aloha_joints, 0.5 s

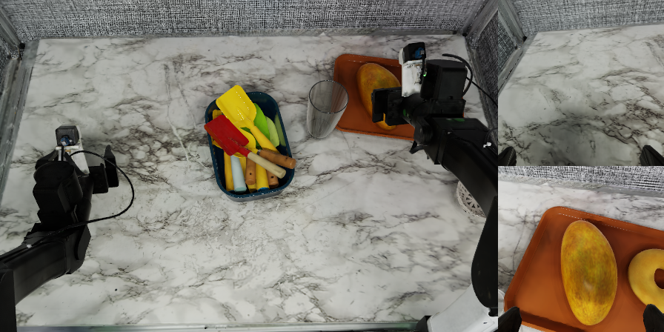R joints -2 103 66 -5 -4 -6, 491 -313 134, 75 3 -66, 8 -100 5, 91. L joints 0 87 24 38 -8 4, 390 328 105, 90 15 -42, 10 -99 -12, 91. Camera 8 7 881, 41 -1 -91, -3 -100 0
[0.007, 1.520, 0.426, 0.667, -0.148, 0.069, 1.00, -0.041, 1.796, 1.160, -0.083, -0.070, -0.100, 1.00]

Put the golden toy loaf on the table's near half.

[0.007, 1.520, 0.426, 0.667, -0.148, 0.069, 1.00, -0.035, 2.355, 2.171, -1.060, -0.017, -0.209, 1.00]
